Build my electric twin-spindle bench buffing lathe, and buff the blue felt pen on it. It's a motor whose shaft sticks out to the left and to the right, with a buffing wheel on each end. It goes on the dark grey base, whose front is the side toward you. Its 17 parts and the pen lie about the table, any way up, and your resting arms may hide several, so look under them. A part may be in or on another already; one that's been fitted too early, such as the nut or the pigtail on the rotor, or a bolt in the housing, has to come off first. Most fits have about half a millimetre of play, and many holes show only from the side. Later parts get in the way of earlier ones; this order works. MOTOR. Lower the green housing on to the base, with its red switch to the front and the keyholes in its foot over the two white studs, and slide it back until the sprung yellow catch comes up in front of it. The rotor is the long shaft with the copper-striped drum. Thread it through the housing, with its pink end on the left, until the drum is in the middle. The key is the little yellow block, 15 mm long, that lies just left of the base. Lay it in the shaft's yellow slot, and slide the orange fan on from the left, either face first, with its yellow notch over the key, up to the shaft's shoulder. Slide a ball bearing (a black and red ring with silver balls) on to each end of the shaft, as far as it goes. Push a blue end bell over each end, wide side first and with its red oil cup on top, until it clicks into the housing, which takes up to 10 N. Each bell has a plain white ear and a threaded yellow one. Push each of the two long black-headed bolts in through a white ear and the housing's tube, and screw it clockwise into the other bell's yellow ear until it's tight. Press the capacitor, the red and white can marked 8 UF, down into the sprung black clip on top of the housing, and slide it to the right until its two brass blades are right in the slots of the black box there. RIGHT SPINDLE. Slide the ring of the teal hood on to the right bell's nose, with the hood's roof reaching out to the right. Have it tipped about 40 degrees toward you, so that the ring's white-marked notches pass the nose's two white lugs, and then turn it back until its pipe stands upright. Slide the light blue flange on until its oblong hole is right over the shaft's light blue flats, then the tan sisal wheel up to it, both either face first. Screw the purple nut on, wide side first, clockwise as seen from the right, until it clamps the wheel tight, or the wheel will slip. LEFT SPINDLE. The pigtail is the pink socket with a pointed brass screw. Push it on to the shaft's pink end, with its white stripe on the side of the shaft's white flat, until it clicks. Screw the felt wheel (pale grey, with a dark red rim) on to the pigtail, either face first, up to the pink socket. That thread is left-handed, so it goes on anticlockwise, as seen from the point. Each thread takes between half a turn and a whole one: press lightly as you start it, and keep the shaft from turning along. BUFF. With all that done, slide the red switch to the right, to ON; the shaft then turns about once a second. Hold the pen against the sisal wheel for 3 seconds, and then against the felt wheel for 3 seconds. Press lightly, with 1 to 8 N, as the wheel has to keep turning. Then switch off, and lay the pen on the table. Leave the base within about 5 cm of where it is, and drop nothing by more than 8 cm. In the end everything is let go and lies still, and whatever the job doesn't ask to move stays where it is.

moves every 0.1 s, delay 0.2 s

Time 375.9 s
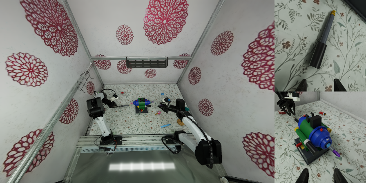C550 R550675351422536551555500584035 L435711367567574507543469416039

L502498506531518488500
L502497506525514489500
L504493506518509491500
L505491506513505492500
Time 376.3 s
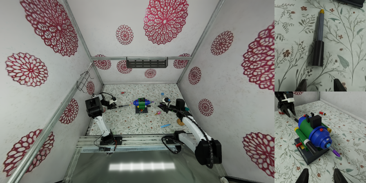C550 R550675351422536551555500584035 L433714367573567511524490403039

L506489506509502493500
L506488506507500493500
L505489506506499494500
L505489506506499494500
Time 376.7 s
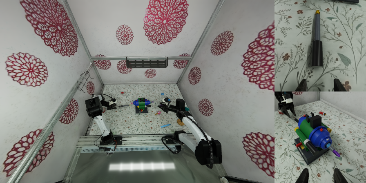C550 R550675351422536551555500584035 L433714367575566511519496402039

L504490505505499494500
L503491504503499495500
L502494502502499497500
L501496501
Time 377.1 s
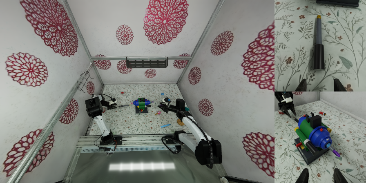C550 R550675351422536551555500584035 L434713368577562514519499402039

L500497500
hold
hold
hold
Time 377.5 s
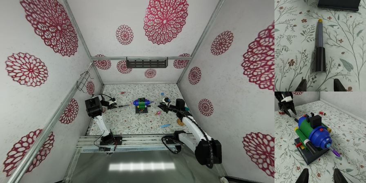C550 R550675351422536551555500584035 L434712369578560515520499402039

L509505503
L518512507500498501500
L524517507500499501500
L527518508
L520512510503500501500
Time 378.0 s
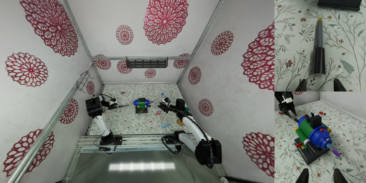C550 R550675351422536551555500584035 L438716368578560514520497402039

L514509510503499501500
L507504509503499501500
L504502507
L503501505
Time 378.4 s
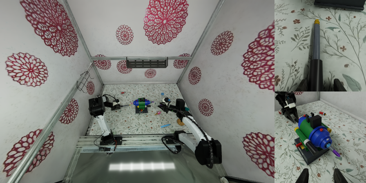C550 R550675351422536551555500584035 L444719369578561514519498402039

L503500504
L503500503
L502500503
L501500502
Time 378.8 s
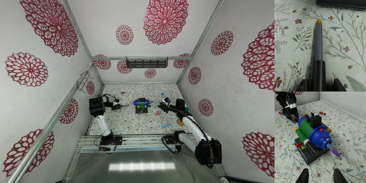C550 R550675351422536551555500584035 L444719370578561515520499402039

L500499501
hold
hold
L500500500500500500462
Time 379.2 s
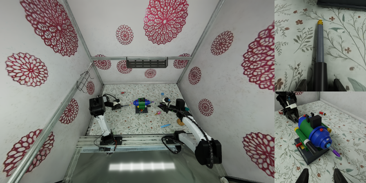C550 R550675351422536551555500584035 L444719370578561515520499402039

L500500500500500500462
L500500500501500500481
L500500500500500500481
L500499500500500500481
